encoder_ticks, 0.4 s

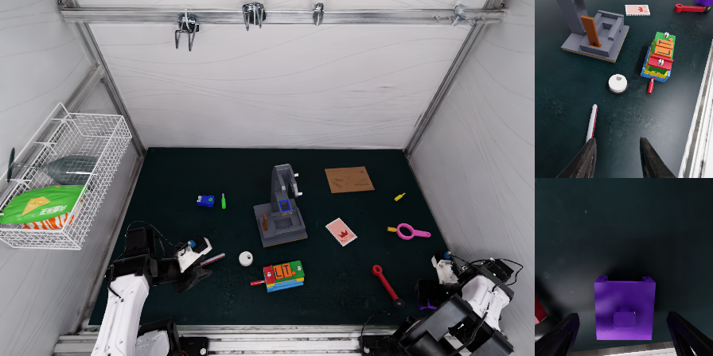R joints -57 61 30 -48 -12 -48, 128 -433 41, 27 -3 -96, -13 -99 -1, 87. L joints 13 51 32 -52 48 67, 190 221 124, 37 -67 -64, -88 -48 -1, 46. Camera -121 56 877, 64 -1 -77, -1 -100 1
1403,2745,2388,1498,1909,1500,87,2194,2631,2412,1455,2590,2806,46

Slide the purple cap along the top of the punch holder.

1418,2772,2356,1560,1923,1519,88,2194,2631,2412,1455,2590,2806,46
